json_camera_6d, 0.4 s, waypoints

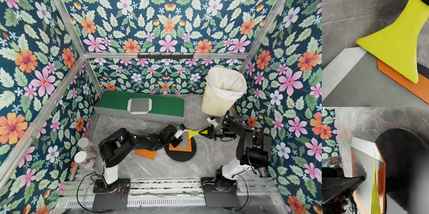R 259 169 873, -87 12 48, 45 59 67, 7. L 132 195 889, 68 3 73, 53 66 -53, 0. Camera 898, 1 -64 -77
{"right": {"position": [0.259, 0.169, 0.873], "rotation": [0.207, -0.801, 0.562, 0.452, 0.588, 0.671], "gripper": 0.007}, "left": {"position": [0.132, 0.195, 0.889], "rotation": [0.499, -0.751, -0.433, 0.532, 0.660, -0.531], "gripper": 0.000}}

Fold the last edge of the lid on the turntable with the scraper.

{"right": {"position": [0.261, 0.167, 0.875], "rotation": [0.206, -0.816, 0.540, 0.465, 0.568, 0.680], "gripper": 0.000}, "left": {"position": [0.116, 0.184, 0.842], "rotation": [0.403, -0.748, -0.527, 0.529, 0.660, -0.534], "gripper": 0.000}}
